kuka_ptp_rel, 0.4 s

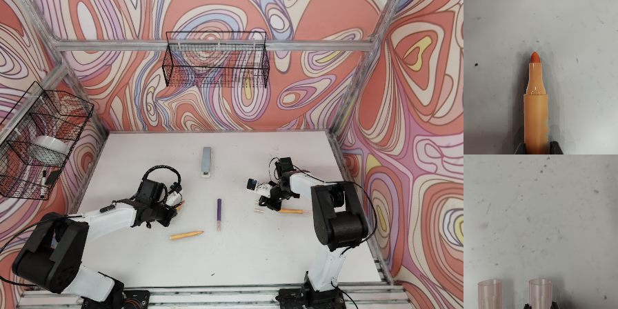R joints 9 106 60 -32 -26 -62, 337 -177 19, 13 47 -87, 96 -28 -1, 14. L joints -20 88 38 -12 7 13, 299 170 18, 39 -28 -88, -57 -82 1, 14. Camera -120 -54 878, 63 -1 -77, -1 -100 0

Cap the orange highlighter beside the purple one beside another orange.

R: PTP_REL {A1 9.40, A2 -17.01, A3 -10.29, A4 11.14, A5 5.63, A6 0.23}
R: GRIP(0.0)
L: PTP_REL {A1 -0.40, A2 2.82, A3 18.36, A4 -23.94, A5 7.90, A6 16.48}
L: GRIP(0.0)
